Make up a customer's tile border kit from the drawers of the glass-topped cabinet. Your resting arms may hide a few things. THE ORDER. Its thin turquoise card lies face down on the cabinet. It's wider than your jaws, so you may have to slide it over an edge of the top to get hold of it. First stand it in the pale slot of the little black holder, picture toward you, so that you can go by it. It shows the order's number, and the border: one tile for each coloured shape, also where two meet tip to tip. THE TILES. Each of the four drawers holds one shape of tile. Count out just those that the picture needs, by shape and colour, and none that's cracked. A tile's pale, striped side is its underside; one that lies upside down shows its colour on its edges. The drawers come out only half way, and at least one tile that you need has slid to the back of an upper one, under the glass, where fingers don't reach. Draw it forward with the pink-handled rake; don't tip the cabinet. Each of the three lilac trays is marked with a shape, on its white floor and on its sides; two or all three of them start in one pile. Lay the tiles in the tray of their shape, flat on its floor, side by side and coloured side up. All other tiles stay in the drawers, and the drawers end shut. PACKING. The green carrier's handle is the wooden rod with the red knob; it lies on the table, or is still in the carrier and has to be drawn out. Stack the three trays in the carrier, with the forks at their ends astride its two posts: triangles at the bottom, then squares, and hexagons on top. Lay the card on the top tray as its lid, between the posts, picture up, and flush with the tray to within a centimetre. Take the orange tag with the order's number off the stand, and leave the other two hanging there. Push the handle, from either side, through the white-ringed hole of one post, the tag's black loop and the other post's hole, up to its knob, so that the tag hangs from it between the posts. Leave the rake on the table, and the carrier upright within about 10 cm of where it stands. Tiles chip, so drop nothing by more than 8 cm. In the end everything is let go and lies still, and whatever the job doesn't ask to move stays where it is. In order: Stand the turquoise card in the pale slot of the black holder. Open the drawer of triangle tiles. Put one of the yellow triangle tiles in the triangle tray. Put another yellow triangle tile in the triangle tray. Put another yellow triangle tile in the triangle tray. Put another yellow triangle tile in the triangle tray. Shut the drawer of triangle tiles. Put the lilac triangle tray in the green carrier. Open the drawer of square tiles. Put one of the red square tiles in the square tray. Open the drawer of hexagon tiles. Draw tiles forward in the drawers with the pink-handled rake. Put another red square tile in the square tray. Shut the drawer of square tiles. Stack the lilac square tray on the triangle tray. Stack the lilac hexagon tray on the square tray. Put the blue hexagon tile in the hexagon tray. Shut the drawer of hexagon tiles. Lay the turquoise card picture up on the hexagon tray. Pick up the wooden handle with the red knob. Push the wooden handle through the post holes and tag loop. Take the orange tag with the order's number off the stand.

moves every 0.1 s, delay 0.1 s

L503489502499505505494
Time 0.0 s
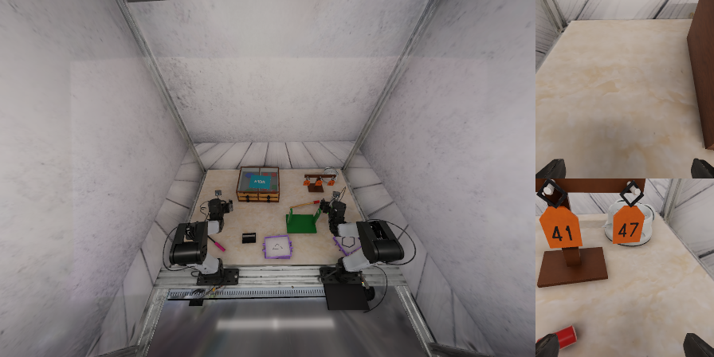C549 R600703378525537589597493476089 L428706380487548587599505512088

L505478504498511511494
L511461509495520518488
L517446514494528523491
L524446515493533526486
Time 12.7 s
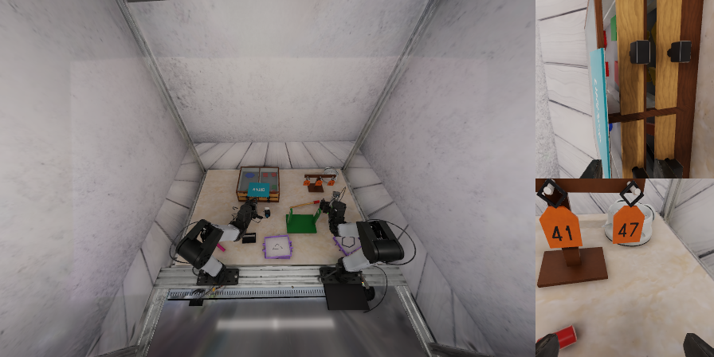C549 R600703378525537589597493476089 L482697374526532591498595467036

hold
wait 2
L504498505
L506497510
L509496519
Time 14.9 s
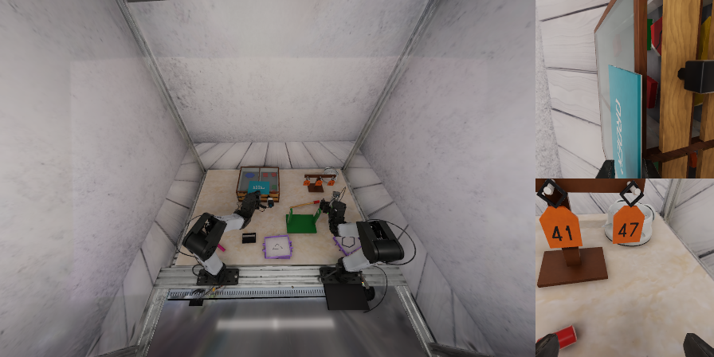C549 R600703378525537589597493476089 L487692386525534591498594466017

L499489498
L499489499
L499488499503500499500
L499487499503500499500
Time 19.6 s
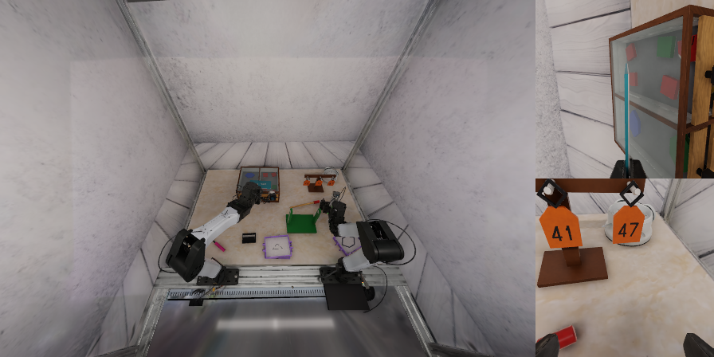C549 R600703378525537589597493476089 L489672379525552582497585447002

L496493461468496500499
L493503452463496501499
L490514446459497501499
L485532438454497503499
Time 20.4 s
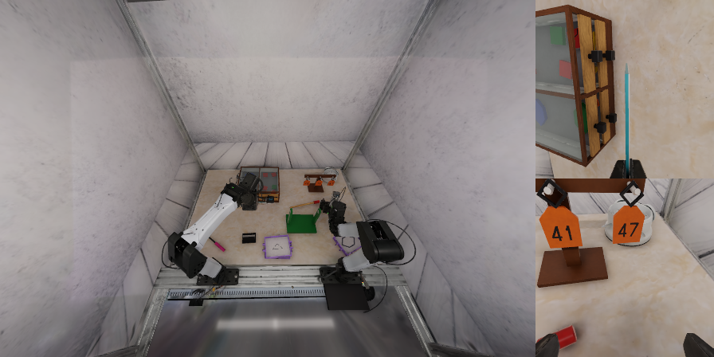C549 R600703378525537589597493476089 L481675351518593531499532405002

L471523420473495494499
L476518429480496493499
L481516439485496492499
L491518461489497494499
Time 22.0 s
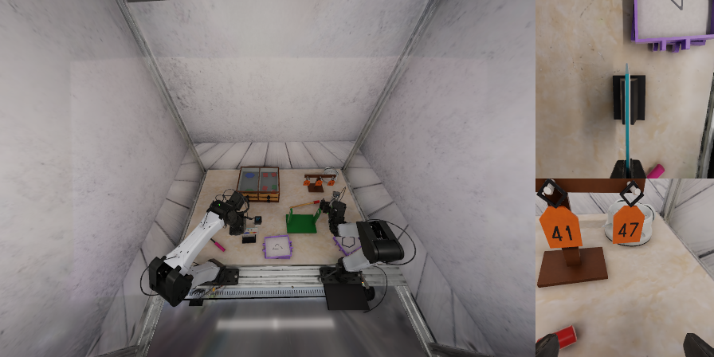C549 R600703378525537589597493476089 L471686324525597507506506400002

hold
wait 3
L499502502
L500503504499500501499
L500505505498500502499
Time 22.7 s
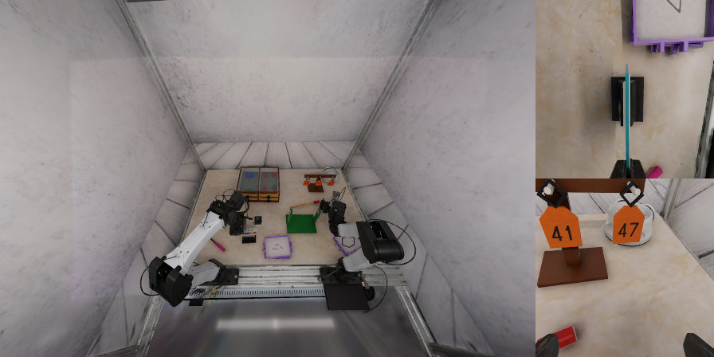C549 R600703378525537589597493476089 L471686324525597506507505400002

L501506506497500502499
L502506507497500502499
L502505507497500502499
L502504507497500502499
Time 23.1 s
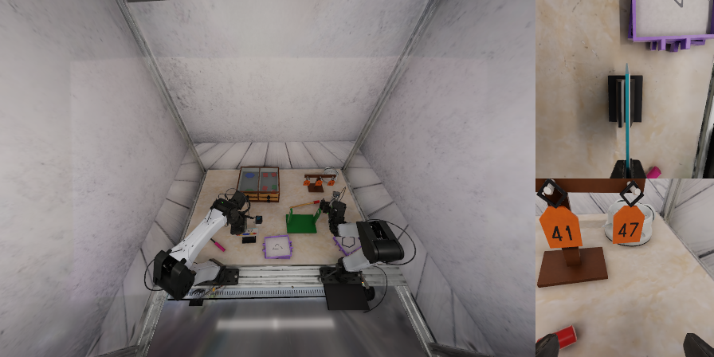C549 R600703378525537589597493476089 L471690325522597501507499400002

L503503507498500502499
L503504507498500502499
L502506507
L501509505
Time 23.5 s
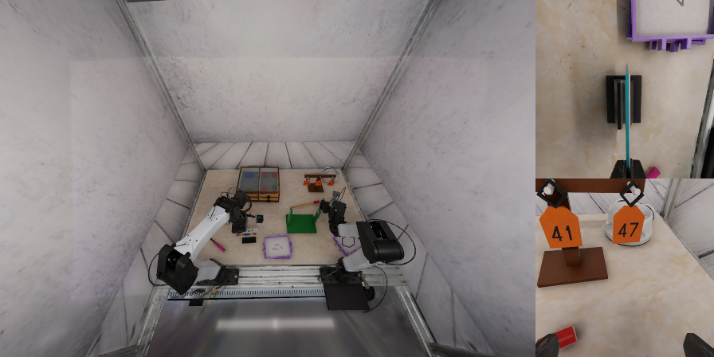C549 R600703378525537589597493476089 L472690326521598498508496400002

L500500500500500500499
L500500500
hold
hold
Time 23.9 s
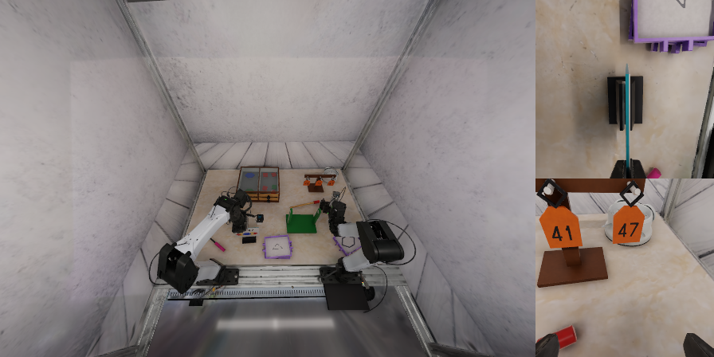C549 R600703378525537589597493476089 L472690326522598499508497400002

hold
L500499500500500500499
L499498499501500500499
L499497500
L499496500502500499499
L499497500
L499498501501500500499
L500498501
L500498501
L500498501
L500498501
L500498501
L500498501
L500498501
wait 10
L499501501499500500499
L500502502
L500504503498499501499
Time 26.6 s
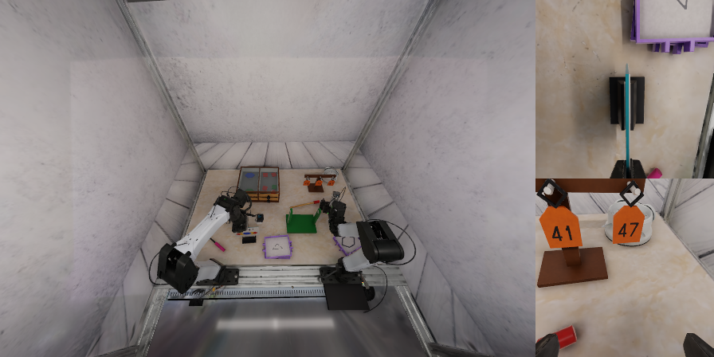C549 R600703378525537589597493476089 L472690327522598500508498400002

L501507503496499502499
L501509503495499502499
L500511503495500502499
L500511501497500502499
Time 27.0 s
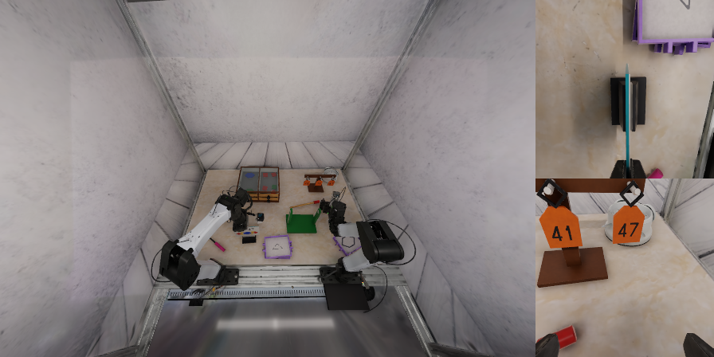C549 R600703378525537589597493476089 L473691328521598497508495400002

L500511501
L500510501
L500511501
L499511500
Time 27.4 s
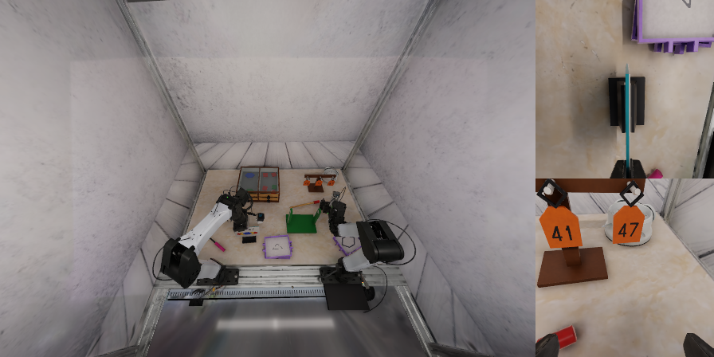C549 R600703378525537589597493476089 L473692328521598497508495400002

L499511500
L499510500
L499510499
L499509499
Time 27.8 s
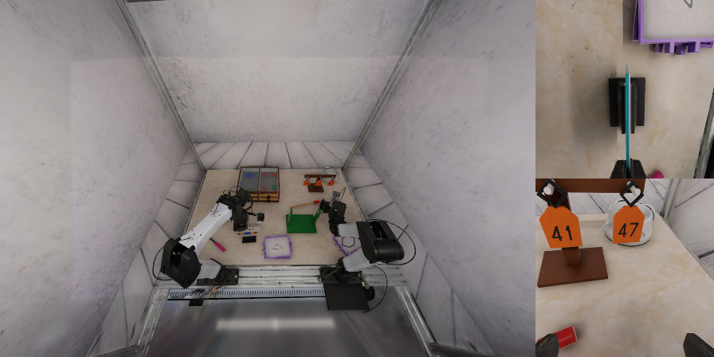C549 R600703378525537589597493476089 L473692328521598497508495400002

L499508499
L499505499
L499503499
hold
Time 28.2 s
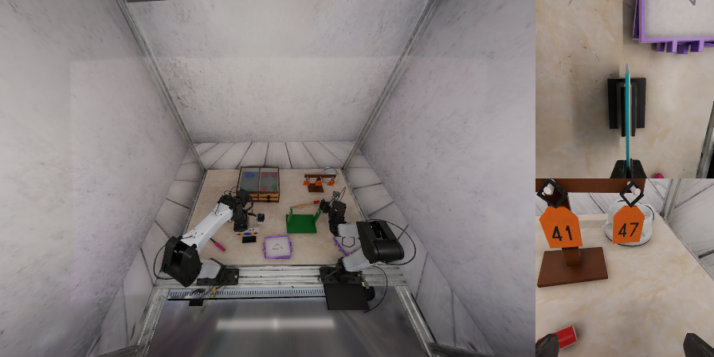C549 R600703378525537589597493476089 L473694328520598496508494401002

hold
hold
L499500499499500500529
L499500499499500500529
L500500499499500500518
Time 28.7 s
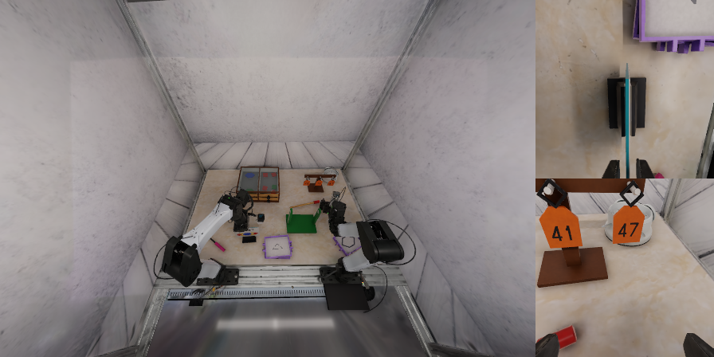C549 R600703378525537589597493476089 L473694328520598496508494401030

hold
hold
hold
L499493499
L499486499
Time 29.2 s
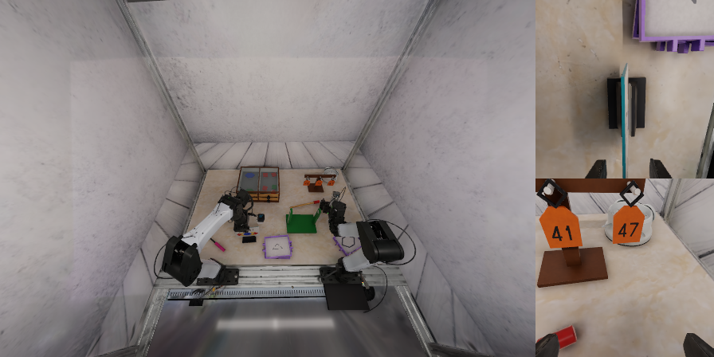C549 R600703378525537589597493476089 L473694328520598495508493401030

L500476499
L501467501
L500474500
L499484498
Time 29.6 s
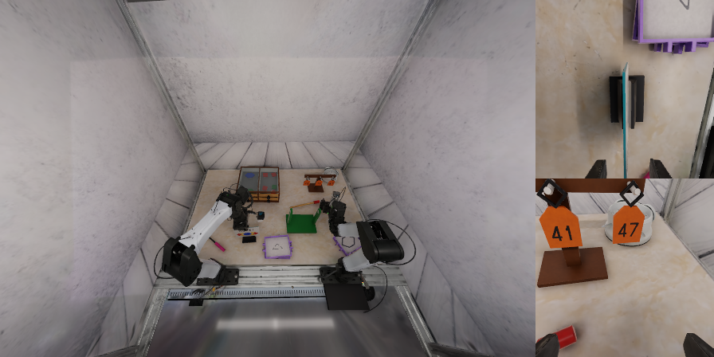C549 R600703378525537589597493476089 L473687329520598497508495400030

L503493503499495500500
L508493512501490499500
L519492530505479497500
L527491545509470495500
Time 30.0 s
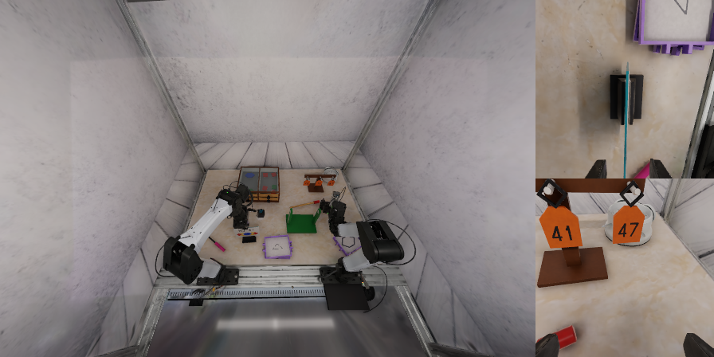C549 R600703378525537589597493476089 L474686331520598496516493402030

L532498554513464494505
L533504557516461493505
L531509556518459491505
L529513554520459489500
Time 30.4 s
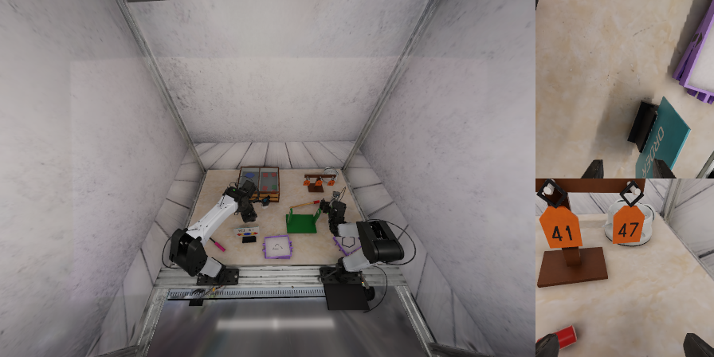C549 R600703378525537589597493476089 L482688344522597514548501412035

L527517552521459488500
L527517553523459486500
L528515555525459484500
L527514555526460483500
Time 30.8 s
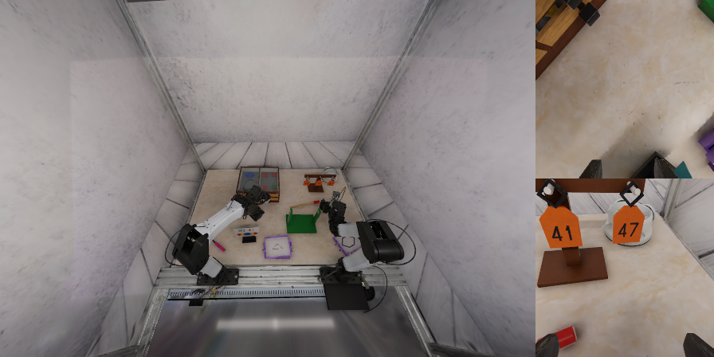C549 R600703378525537589597493476089 L488698354519592534576508436036

L527513556528460482500
L527512557529460481500
L526511556529461481500
L525509554529462481500
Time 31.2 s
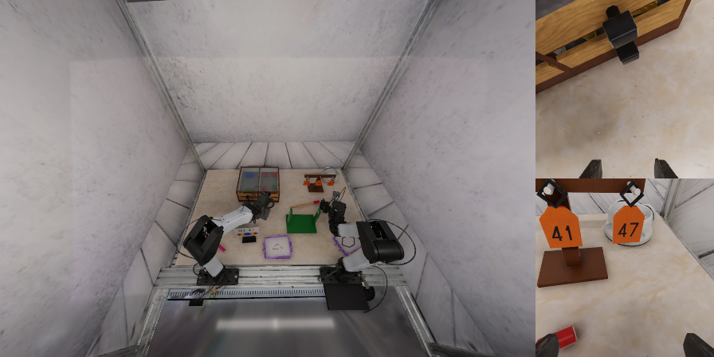C549 R600703378525537589597493476089 L495710366511582556594510468036

L519501545525469483500
L515494536522476485500
L510484527518483488500
L509479521515489491500
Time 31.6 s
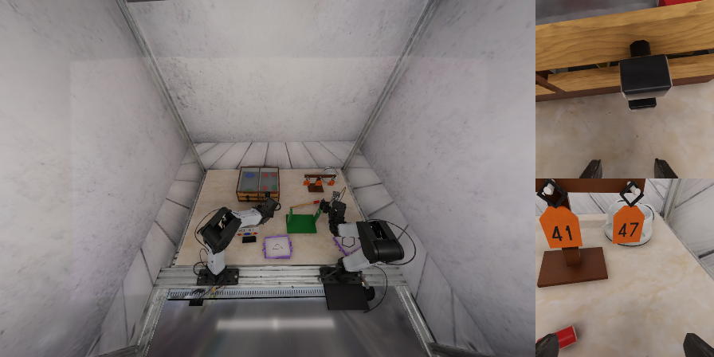C549 R600703378525537589597493476089 L498716374502573569600504492036

L508481515511493494500
L507483512509496495500
L507485511508497496500
L507486510507498497500
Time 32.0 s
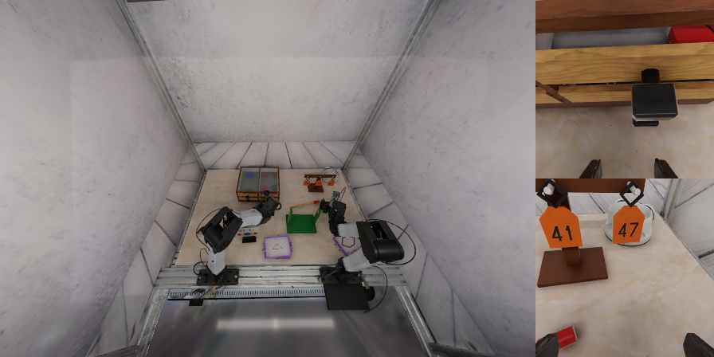C549 R600703378525537589597493476089 L498714376502569572600501496036

L506488508506498497500
L505492506504499498500
L502497503
hold
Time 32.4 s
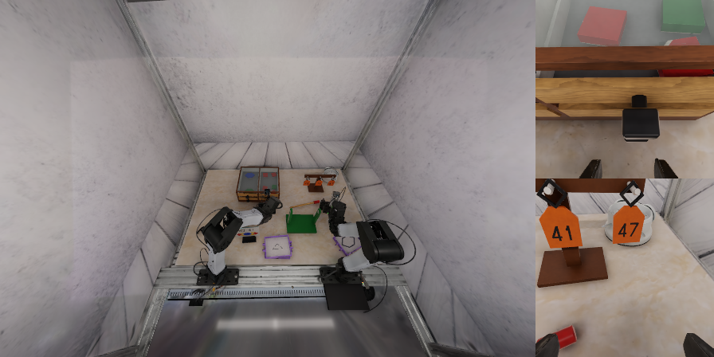C549 R600703378525537589597493476089 L500711378502565576600499498036

hold
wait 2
L501504503
L502508508
L503512513
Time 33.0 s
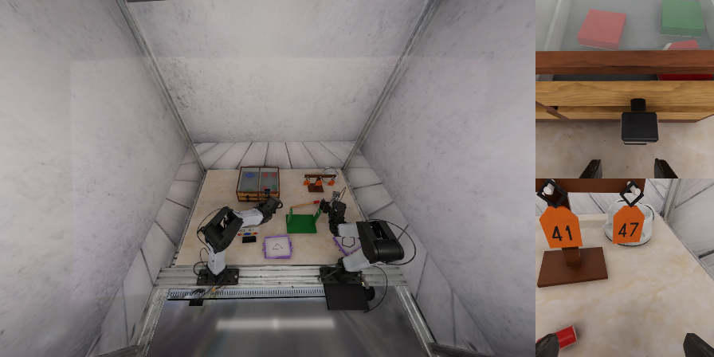C549 R600703378525537589597493476089 L500712379502565576600499498036

L504514517
L504511515
L501507514
L500503508
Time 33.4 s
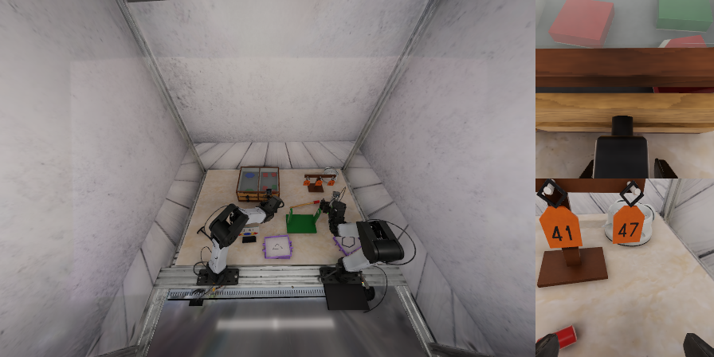C549 R600703378525537589597493476089 L502716383501565576600500499036

L500500505
L500500503
L500501502
L500501502
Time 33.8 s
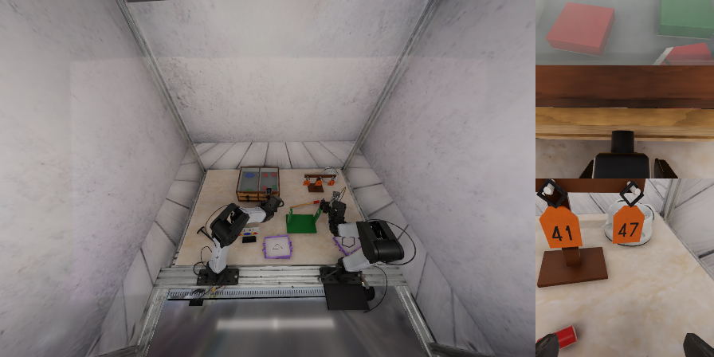C549 R600703378525537589597493476089 L502716384501565576600499499036

L500501502
L500501502499502500473
L500501501499501500473
L500501500499501500487
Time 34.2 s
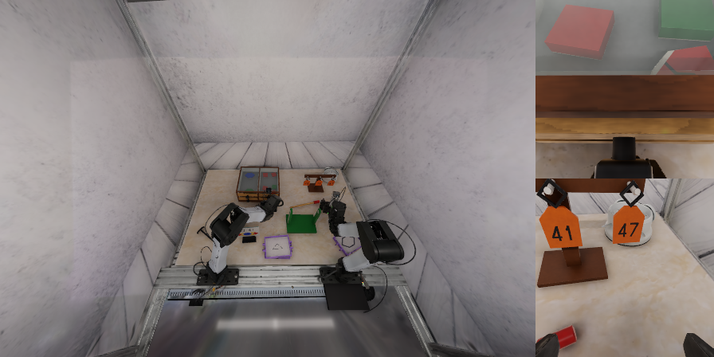C549 R600703378525537589597493476089 L501716384501565576600500499020

L501501500499501500491
L502501500499501500491
L502501499499501500491
L502501499
L502501500
L502502492495501500490
L501502485492501500490
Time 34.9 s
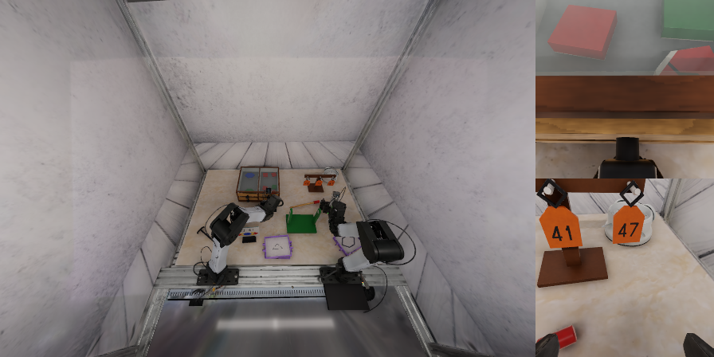C549 R600703378525537589597493476089 L501716384501565576600500499021

L501503471485501500490
L499503458480501501490
L497503447476501501490
L497503439473501501490
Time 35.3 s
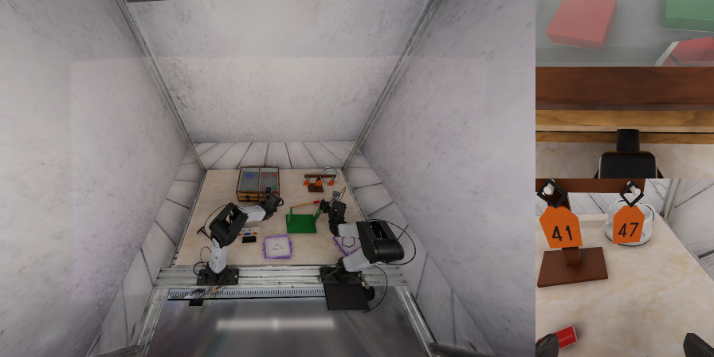C549 R600703378525537589597493476089 L501716380501572569600499499021

L496503435473500501490
L496504433473500501490
L496504433474500501490
L496504434474500501490
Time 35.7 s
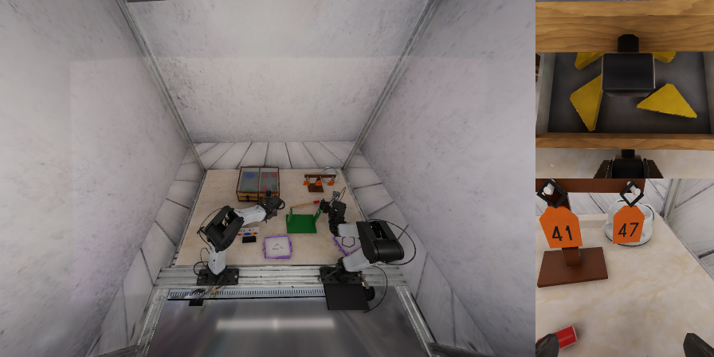C549 R600703378525537589597493476089 L501716368501583556600500499021

L496504442477500501490
L497503449480500501490
L497503459484500501490
L497503465486500501490
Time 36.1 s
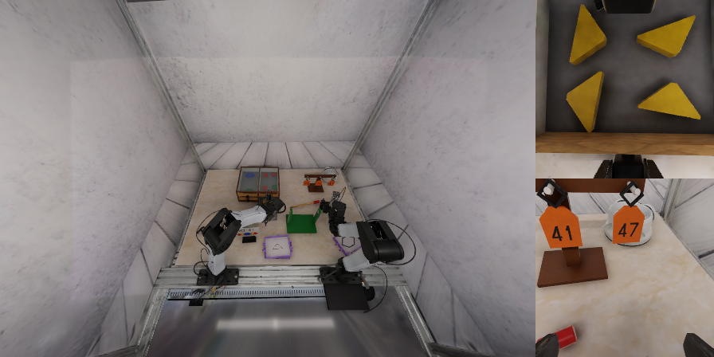C549 R600703378525537589597493476089 L501716361501589546600500499021

L498503469488501500490
L498503471489501500490
L498503472490501500490
L498503473490501500490
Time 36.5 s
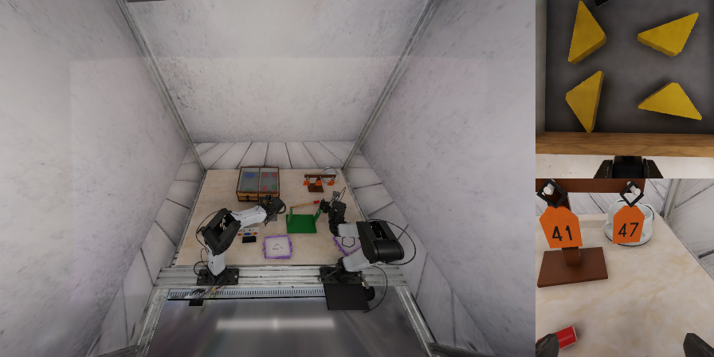C549 R600703378525537589597493476089 L501716359501590544600500499021

L498503476491501500490
L498503481493500500490
L498503487495500500490
L498503491497500500490
